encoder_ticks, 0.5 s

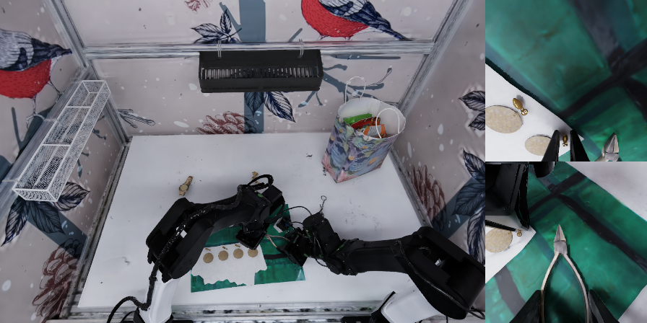R joints 38 88 24 20 -10 -12, 248 -68 18, 42 58 -70, 81 -59 0, 47. L joints -46 116 81 -55 1 -101, 254 33 19, -1 0 -100, 82 -57 -1, 12. Camera -123 64 886, 64 0 -77, -2 -100 -1
2481,3054,2320,2270,1931,1914,47,1528,3369,2970,1427,2064,894,12

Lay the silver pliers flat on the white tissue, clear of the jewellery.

2481,2953,2379,2104,1914,1900,41,1533,3328,3045,1309,2064,900,13
